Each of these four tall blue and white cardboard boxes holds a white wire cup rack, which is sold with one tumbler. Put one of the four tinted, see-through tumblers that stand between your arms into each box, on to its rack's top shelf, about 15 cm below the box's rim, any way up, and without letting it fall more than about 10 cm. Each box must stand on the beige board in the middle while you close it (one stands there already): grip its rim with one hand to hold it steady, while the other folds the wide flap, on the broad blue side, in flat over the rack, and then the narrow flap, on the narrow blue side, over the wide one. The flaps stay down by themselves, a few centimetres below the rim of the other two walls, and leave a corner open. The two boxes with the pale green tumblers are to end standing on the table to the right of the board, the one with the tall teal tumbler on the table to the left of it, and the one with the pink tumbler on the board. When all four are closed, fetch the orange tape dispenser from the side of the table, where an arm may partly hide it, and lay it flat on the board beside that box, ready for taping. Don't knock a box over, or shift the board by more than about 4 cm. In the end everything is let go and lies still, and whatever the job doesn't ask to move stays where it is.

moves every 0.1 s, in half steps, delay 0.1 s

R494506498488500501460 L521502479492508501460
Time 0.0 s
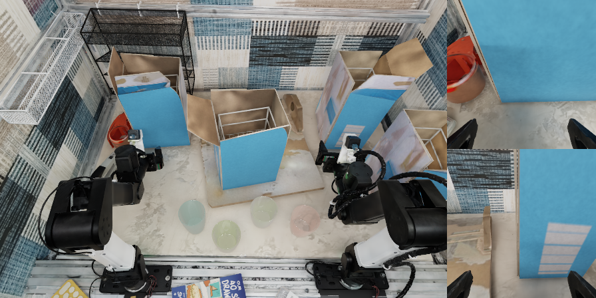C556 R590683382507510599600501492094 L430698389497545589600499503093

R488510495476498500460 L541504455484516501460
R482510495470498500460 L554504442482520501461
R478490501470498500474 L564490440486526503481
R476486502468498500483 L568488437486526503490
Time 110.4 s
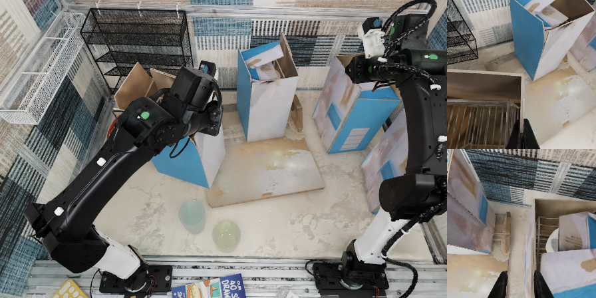C556 R588627404486564575598501518026 L493627366528564572593500464003

R452484435514482501500 L560492462506528504497
R457488457510482501500 L548492471506524504498
R457492457510482501500 L552490470506526504497
R457500453508484499500 L556490470506530502497
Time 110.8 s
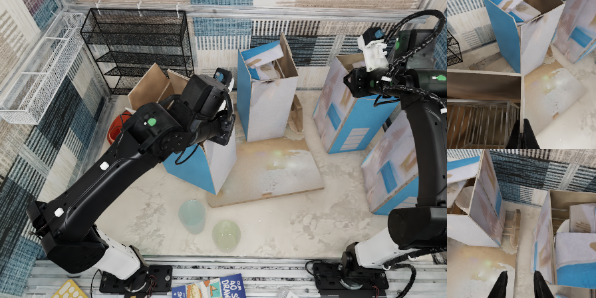C556 R582624392481560577597501523026 L501627361535565568589500454003

R450512437504482500500 L566488464508536501497
R459500455506484500500 L554488472508530501497
R463496454508486499500 L552486474508532501497
R459504453506486500500 L553486476508534501497
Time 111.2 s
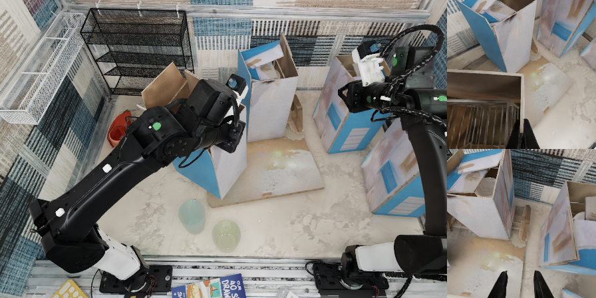C556 R577625382476559577596501528026 L507627355544565562582501442003

R452516439504484500500 L558484472510540499497
R465506456504488500500 L549484477510532499497
R469504456504492500500 L549482479510534499497
R467510454504494500500 L549484481510536499497
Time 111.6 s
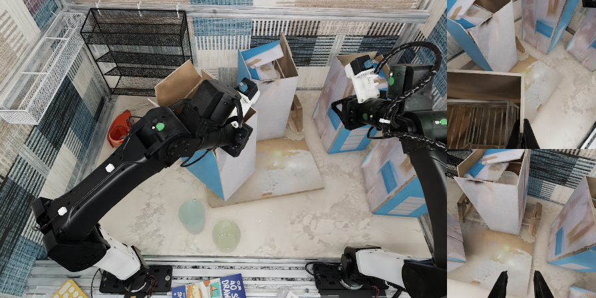C556 R570626371471557577594501535026 L512626352552565556573501431003

R458522439500492502500 L555484478512542499497
R459518433502494502500 L555484476512546497497
R464512434 L555482478512548497497
R466516440502498500500 L555480480514546495497
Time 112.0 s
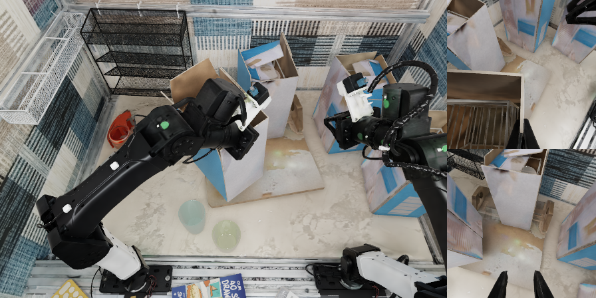C556 R563629359465556575591501542026 L518627349560565546560502420003

R466520442500500500500 L555482484514546495498
R466526442498502500500 L551486489514546495498
R466526446498502500500 L548486495514544495497
R464526448496502500500 L544490501516540495497
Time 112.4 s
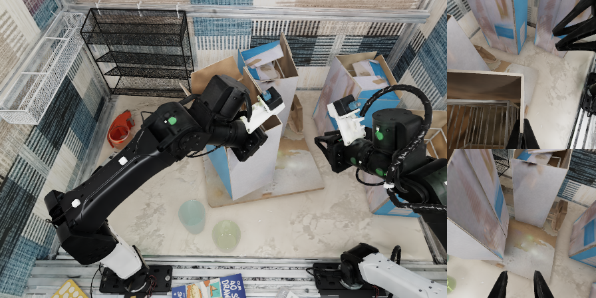C556 R555630347459553574588501548026 L524627347568565535543503410003

R463526452496502500500 L542494505516536493498
R457526453498500500500 L541496507516534493498
R472522472 L535492508514528493498
R470524476498504498500 L531494508514522493497
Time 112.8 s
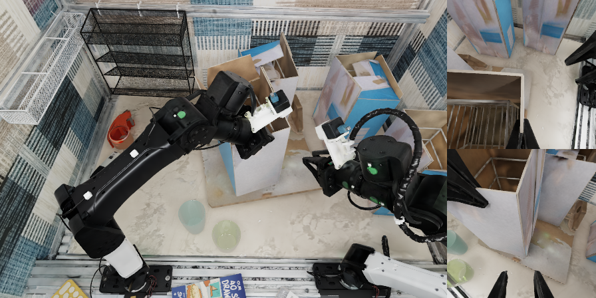C556 R546633335451552570583502556026 L528630347572564526530505405003

R462522474498502498500 L527494508511520491498
R445526464496494498500 L525496508511518491498
R454522473498496498500 L523500511512514493498
R451526479496498496500 L520510507508512495498
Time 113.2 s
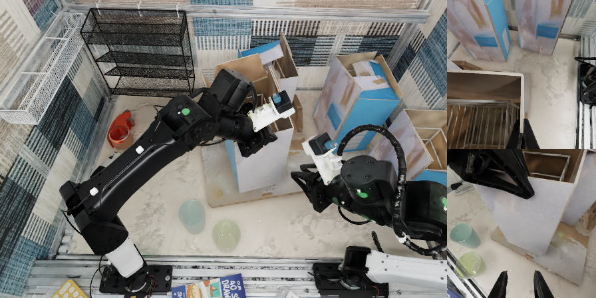C556 R539636328446552566579504561026 L530630348574563522524506403003

R442528476498496494500 L518520503506510498498
R428528469498490496500 L514524503504508498498
R438526476498492496500 L512518503506508498498
R439526482498494496500 L510512501504506498498
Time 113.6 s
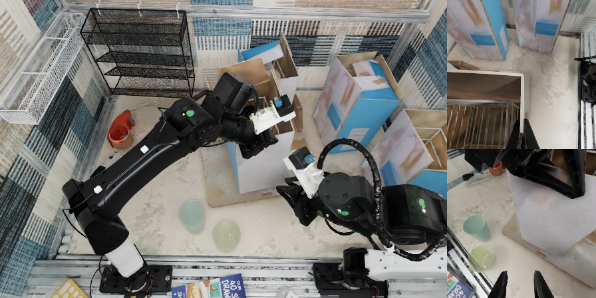C556 R530640322443556561574503567026 L530634349574564520522505403003

R431524481498492498500 L508508497504506498498
R418530473498488496500 L506512496502506498498
R430526479498490496500 L504514496
R429530485496490496500 L504514494498506500498
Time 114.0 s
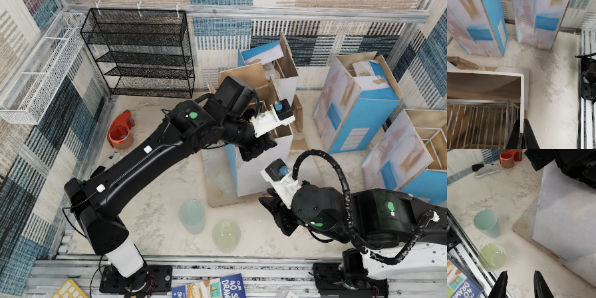C556 R520645317442559556570502571026 L530638349572566519522504402003

R425534487496490496500 L504512494498504500498
R413544482494486494500 L503514492496504500498
R425540481493486492500 L501518492494504502498
R423540485493484492500 L503516492496504502498
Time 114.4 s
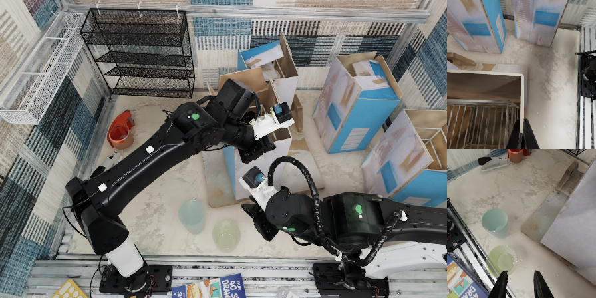C556 R509652315442563551567501575026 L530641348571568517522502402003

R421540489493482492500 L504512494
R409544492493480492500 L504510494
R421532493494484494500 L504510494
R422528501496486494500 L504510494
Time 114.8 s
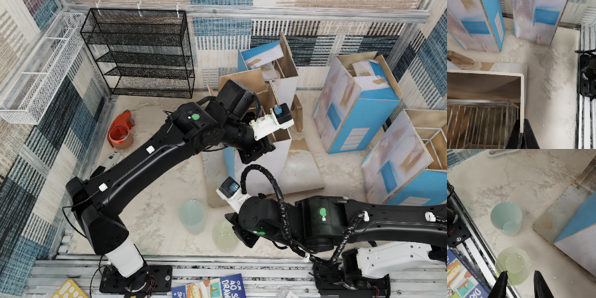C556 R501660314443569545562501579026 L530641348571568517522502402003

R418524505496486494500 L504510494
R410536510493484492500 L504508494
R430532507496486494500 L504504496
R432534506495486492500 L504502496
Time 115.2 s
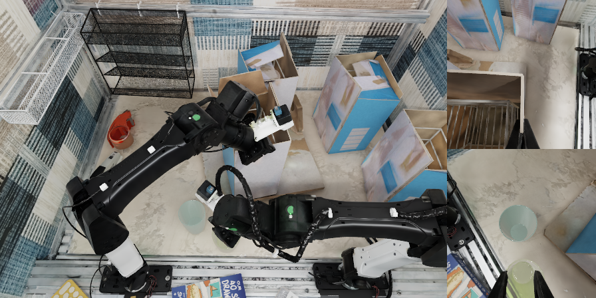C556 R490666314444573539558501581026 L530642348571569516521501402003

R428530507496486494500 L504502496
R421532511496486494500 L504502498
R431536511497488492500 L502502498
R442530508497488492500
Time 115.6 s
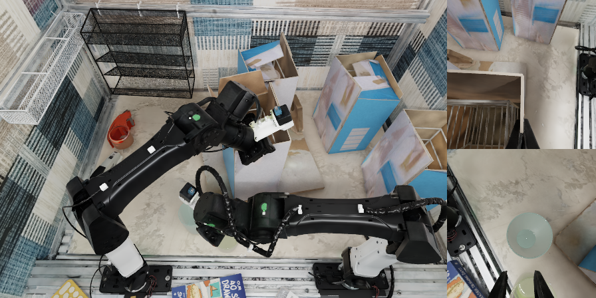C556 R481672315445576534554501584026 L530642348571569516521501402003

R448520507498490496500
R456518507498490496500
R462520509498492496500
R466520506500492496500
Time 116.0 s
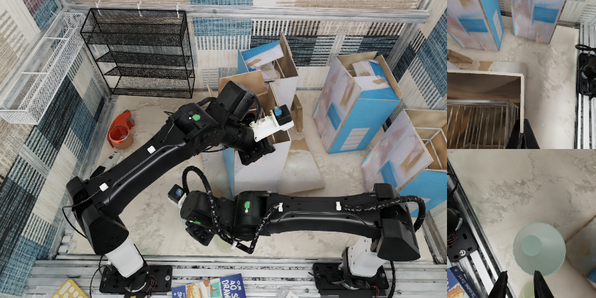C556 R476675316446578531551501586026 L530642348571569516521501402003

R468518506500492496500
R468518506500494496500
R468516508500494496500
R470518508500494496500
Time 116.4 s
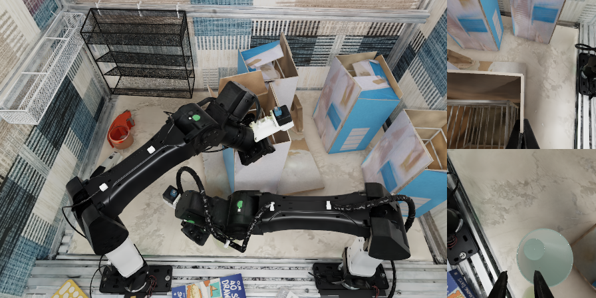C556 R472677316446579529550501587026 L530642348571569516521501402003

R478516507500494496500
R482514507
R484510505
R484510505
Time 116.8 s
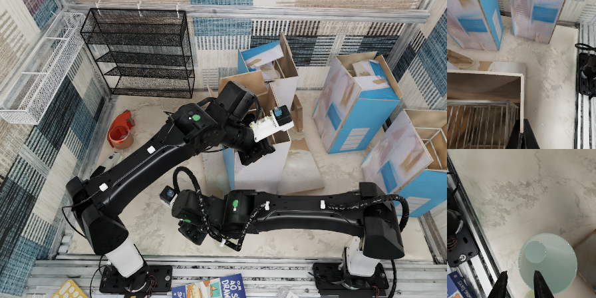C556 R471677316447580529549502587026 L530642348571569516521501402003

R484510505
R486512505
R490512505
R494508502
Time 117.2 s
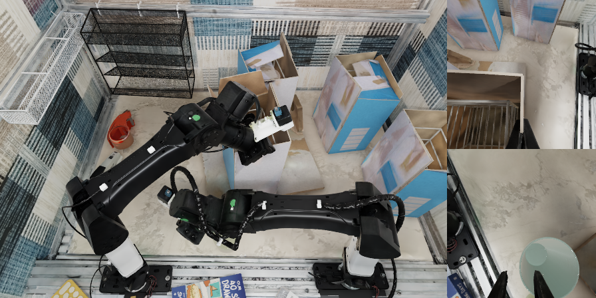C556 R470679316447580528548501588026 L530642348571569516521501402003

R496500502
hold
hold
hold
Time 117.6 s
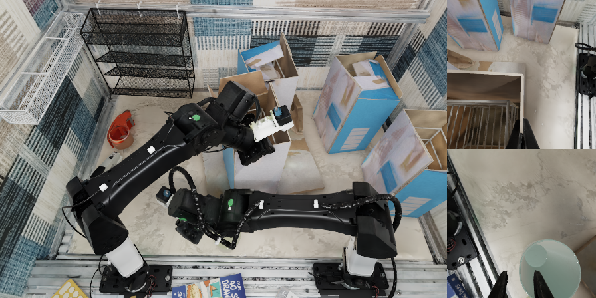C556 R469679317447580528547501588026 L530642348571569516521501402003

hold
R500500500500502500510 L486506493494496506523
R500500500500502500510 L467512486491490513524
R500500500500502500506 L469496486489490513517
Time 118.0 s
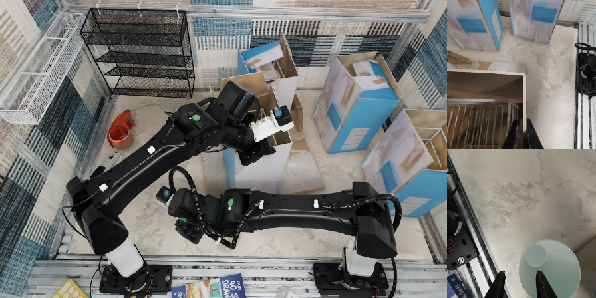C556 R469679317447580528547501588033 L530642347571569516520501402016

L469476486489490515500
L471452492493488513500
L476442500495486510500
L472456498491480513500
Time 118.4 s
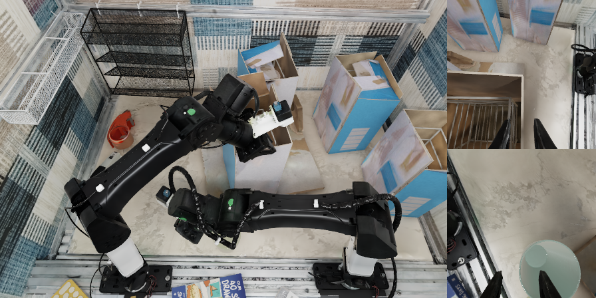C556 R469679317447580528547501588036 L529635347571568516520502402025

L468466494489474517500
L459464481489468515500
L454458469491464511500
L433464462491458509500
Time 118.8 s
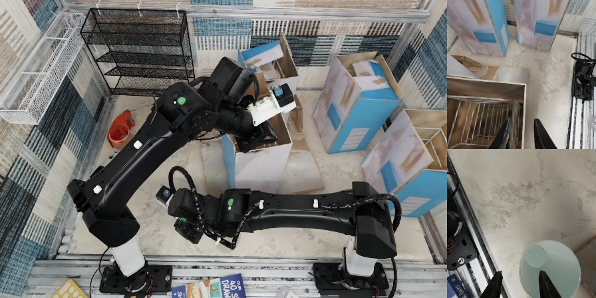C556 R469679317447580528548501588036 L527625346570568521526503404025

L415466460492456507500
L414468468494460504500
L402476470496460500500
L398490477496460502500
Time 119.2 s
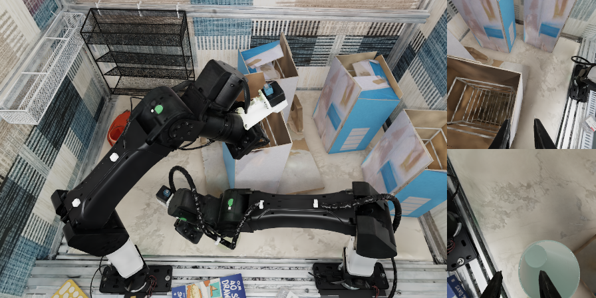C556 R469679317447580528548501588036 L520618340568567529538502407025

L398504481496462502500
L397498491498462498500
L394502501500462496500
L406500510502464496500
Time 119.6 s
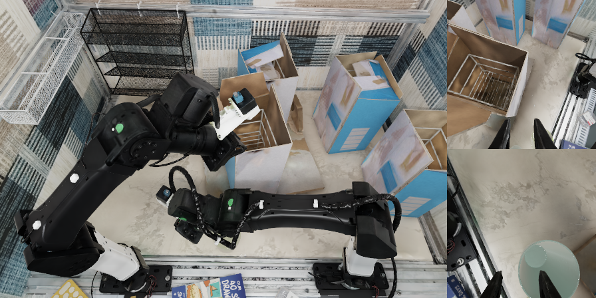C556 R469679317447580528548501588036 L507618335565567536548501412025

R498498500 L410502534504462496500
R494496500500498502500 L415504550504460494500
R494496500 L427508551502464496500
R494510500 L436508556502466496500
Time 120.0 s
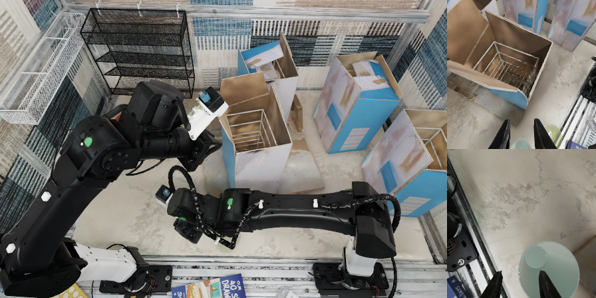C556 R469678317447580529548501588036 L494619339560565547561501421025

R492522503 L444506562502468496500
R490532505 L443510572502466496500
R492540505 L453510577502468498500
R496546504 L467508576502472498500
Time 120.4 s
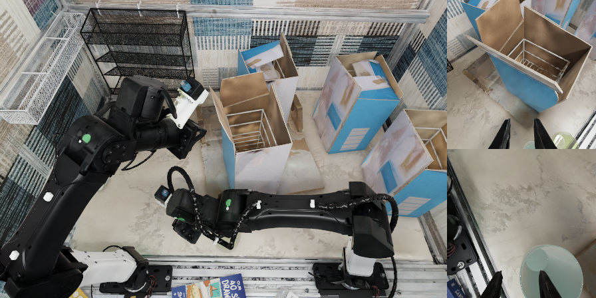C556 R468680317446579529548501588036 L485622350553563557573501432025

R496544506 L477506572502476498500
R496536504 L482510561498480498500
R496532504 L485508551498482498500
R496528502500498500500 L489504541498484498500
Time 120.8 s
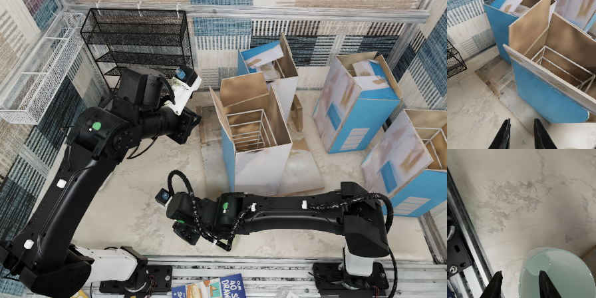C556 R467685318447580529549501587036 L483623361548562563579501439025

R498528504 L490500535500486498500
R500528504 L490498531500486498500
R502526504 L488496529500486498500
R502526504 L488496527498486498500
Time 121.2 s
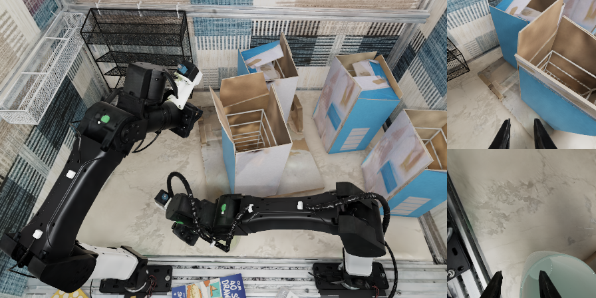C556 R466687318446579529549501587036 L483624366547561564580501440025

R502526502 L486496525498486498500
R504526502 L486492525498486498500
R504526502 L485488521500486498500
R504522502 L487486515500486498500
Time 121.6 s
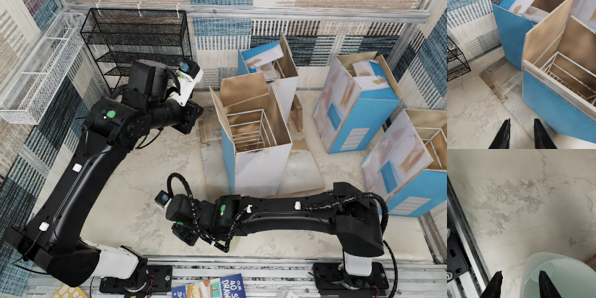C556 R466688318446579529549501587036 L483625369545562564581501442025

R504518502 L487486509500488498500
R506518502 L484488507500488498500
R506518502 L484488505500488498500
R506516502 L484488505500488498500
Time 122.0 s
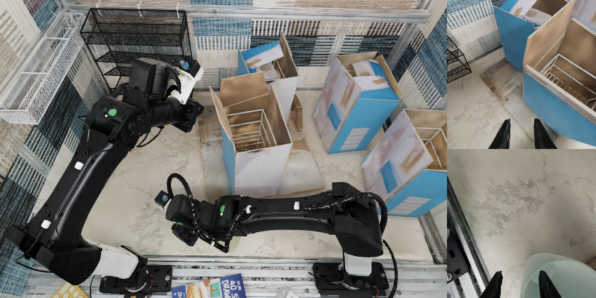C556 R466689318446579529549501587036 L484625370545561565581501442025

R506514502 L486490505498488498500
R502506500 L488496503498490500500
R500504498 L490506501496494502500
L494512498494496502500
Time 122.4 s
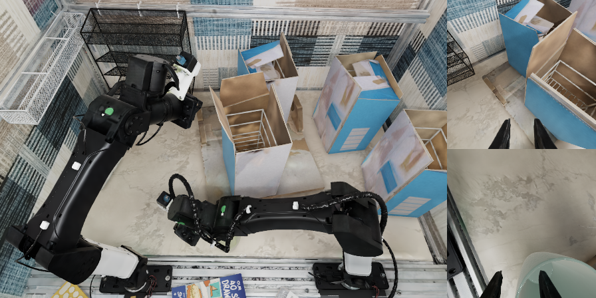C556 R467691319447580529548501588036 L483622371544559568584501445025

L496512496
L498508498
L500504498
hold
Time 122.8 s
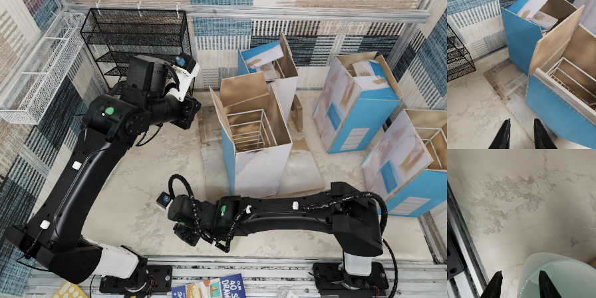C556 R466691319446580528548501588036 L482624370543561567584500446025

hold
hold
R500500500500500498464
R500500500500500498464
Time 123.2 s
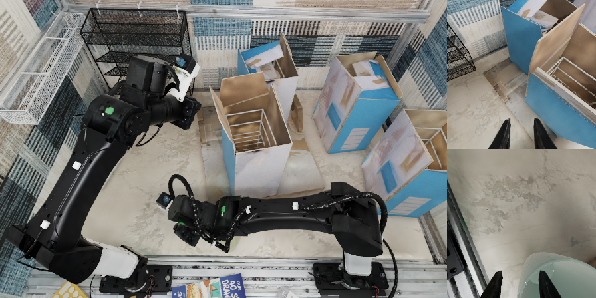C556 R466691319446580528548501588026 L482624370542561567584500446025

R500498500500500498485
R504504498500500496491
R502502500500500498491
R502500500500500498491
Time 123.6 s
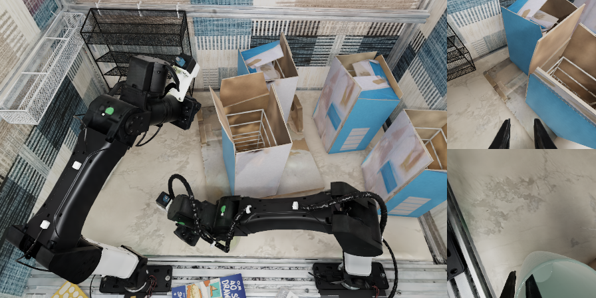C556 R466691319446579528548501588010 L482624370542561567584500446025

R502500498
R502502498
R502500500
hold
R502498500
R504496502500502498491
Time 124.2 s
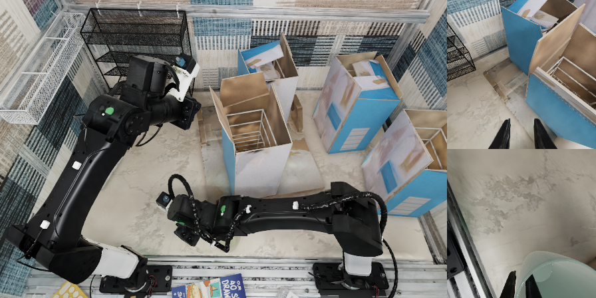C556 R466691319447580528547501588010 L482624370542561567584500446025

R506470502
R506446504502504500491
R512404503504506506491
R518368505507508514491
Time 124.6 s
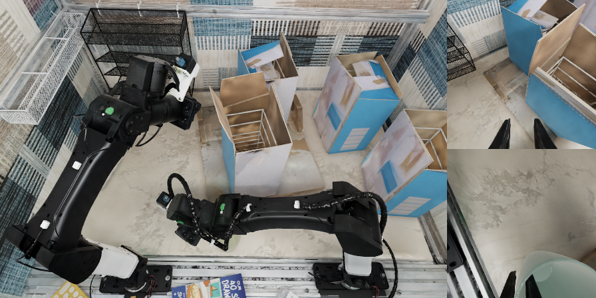C556 R468689318450582528547499588010 L482624370542561567584500446025

R538340503509510517491
R532360504509510517491
R540354503509512519491
R550360499507512518491
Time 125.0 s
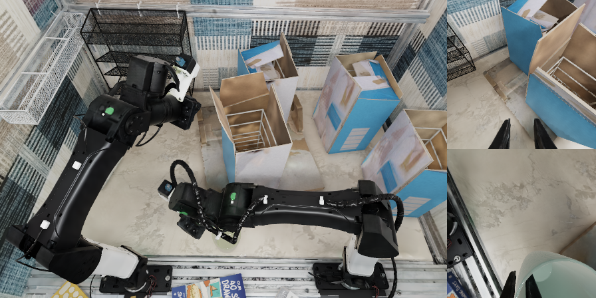C556 R472673319449580531550498587010 L482624370542561567584500446025

R568352494507514516491
R578336491509514517491
R558368494509512517491
R564376496507512516491
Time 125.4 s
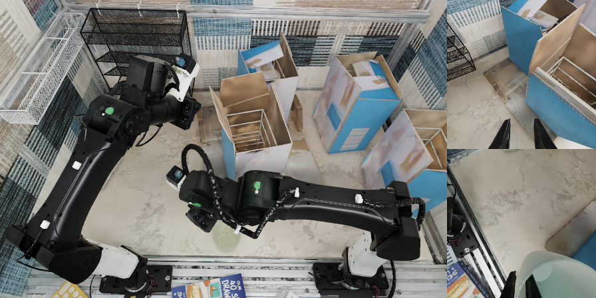C556 R480655319447577535554498584010 L482624370542561567584500446025

R572384497507514512491
R584366494507514512492
R594346496509512517491
R576380499509510515492
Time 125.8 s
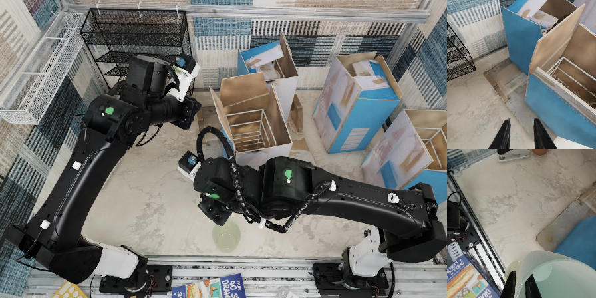C556 R488639318447575539557498582010 L482624370542561567584500446025

R580390503509510513492
R577394509509510511492
R577374517511508515492
R573372537513506521492
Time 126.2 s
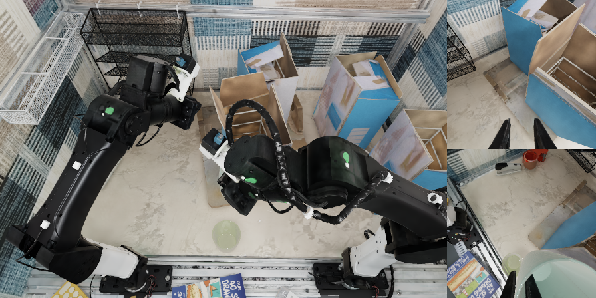C556 R499621318443570543559499581010 L482624370542561567584500446025

R566390554515506519492
R555428569515506511492
R539448570513502507492
R526466560510500505492
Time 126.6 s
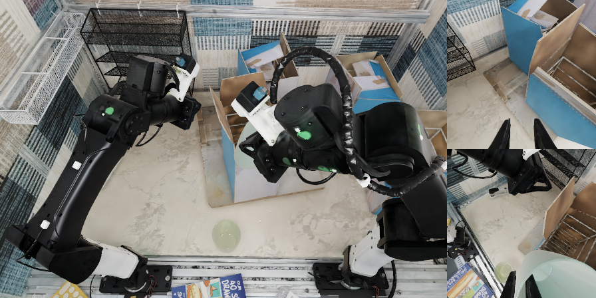C556 R509604327439561551564500576010 L482624370542561567584500446025

R518474563508500505492
R512480561508498505492
R508482562509498507492
R501480538509496509492
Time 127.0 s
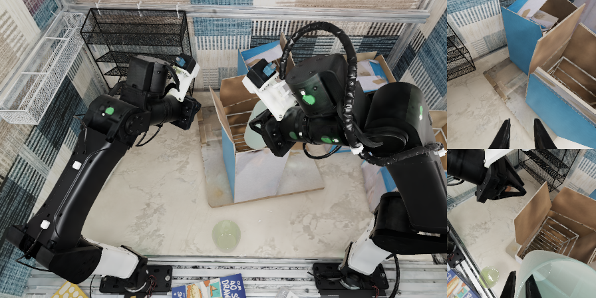C556 R514604339444562554568498573010 L482624370542561567584500446025

R490480529507494510492
R486482527507496510492
R488482533507498510492
R490484531507500510492
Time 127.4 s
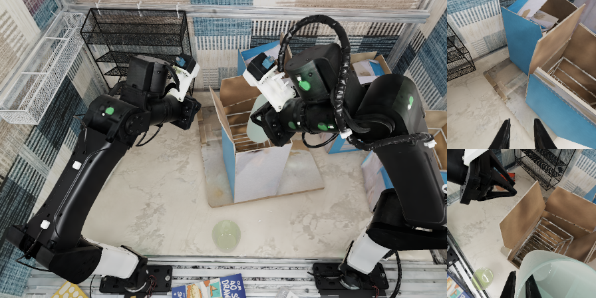C556 R515606345445564554568497573010 L482624370542561567584500446025

R490478525507498512492
R489476521509498511492
R487478523509498511492
R487478523509498511492
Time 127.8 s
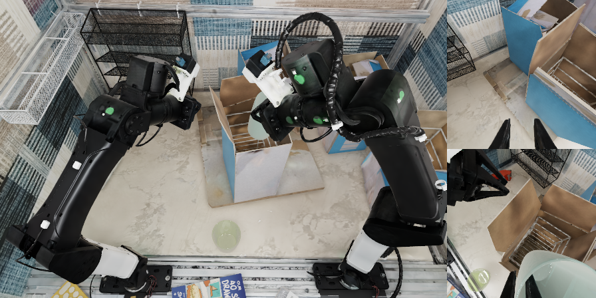C556 R515608348447565554569497572010 L482624370542561567584500446025

R487480523509500511492
R487480519509500509492
R487478515509498509492
R489474511509498511492
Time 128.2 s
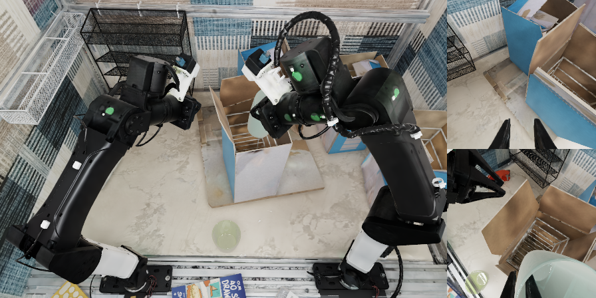C556 R515609350447566554569497572010 L482624370542561567584500446025

R493470509509498511492
R494466506509498513492
R494466506511498513492
R494472504509500511492
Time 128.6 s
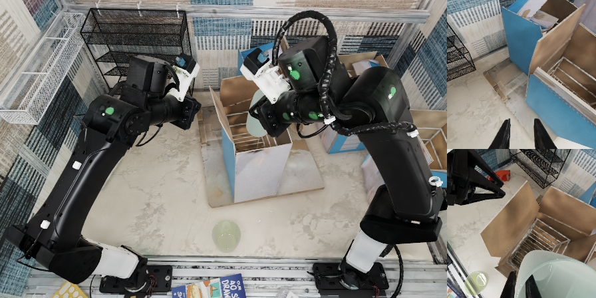C556 R514608351446565554569497572010 L482624370542561567584500446025

R494478502507500508492
R500482498504500506492
R504486496
R502494496
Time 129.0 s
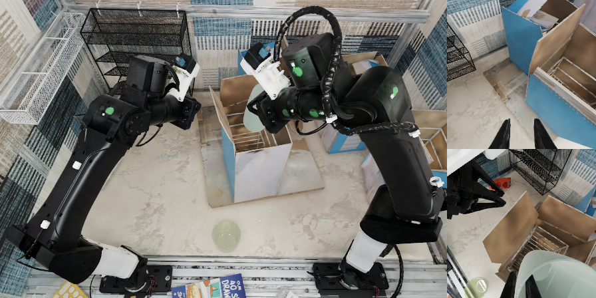C556 R514606352444562556569498572010 L482624370542561567584500446025

R502498496
R504498496
R504498496
hold
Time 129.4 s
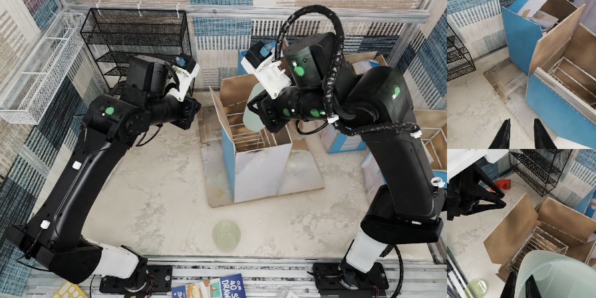C556 R514605352444561556569498572010 L482624370542561567584500446025

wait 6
R499528516492502495492
R496554530485504487492
R494558532483504487492
R485576545481504483492
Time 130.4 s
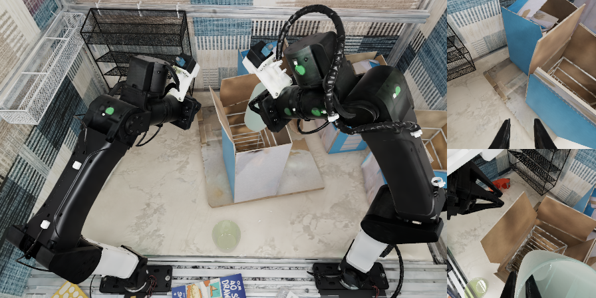C556 R515606353445562556570498571010 L482624370542561567584500446025

R477586552479504481492
R476592558479506481492
R474598560479506483492
R474594558481504485492
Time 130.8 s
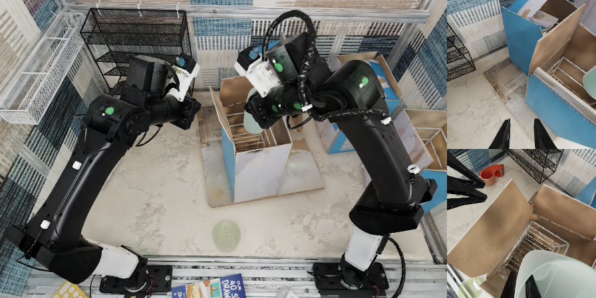C556 R512617361452571552572499569010 L482624370542561567584500446025

R474586556483504489492
R476588554485504491492
R481598547485504489492
R489596539485504489492
